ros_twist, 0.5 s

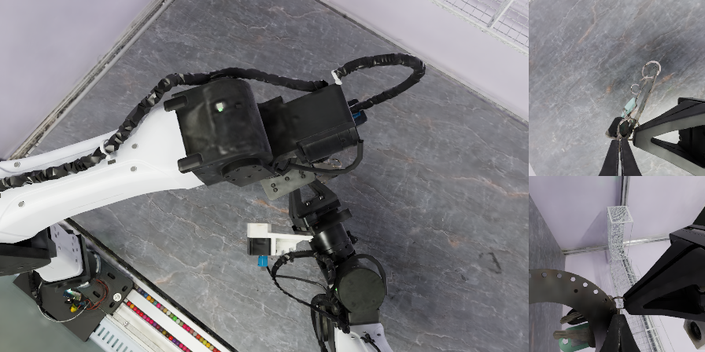R 332 64 205, 47 85 22, -3 -23 97, 2. L 337 88 232, 37 -1 -93, -47 -87 -17, 1. Camera 169 7 769, 22 16 -96, 58 -81 0

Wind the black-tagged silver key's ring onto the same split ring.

right_twist: {linear: {x: -0.001, y: 0.001, z: -0.001}, angular: {x: -0.01, y: 0.00, z: 0.00}}
right_gripper: {position: 0.000}
left_twist: {linear: {x: -0.007, y: 0.014, z: -0.030}, angular: {x: -0.17, y: -0.22, z: -0.03}}
left_gripper: {position: 0.000}
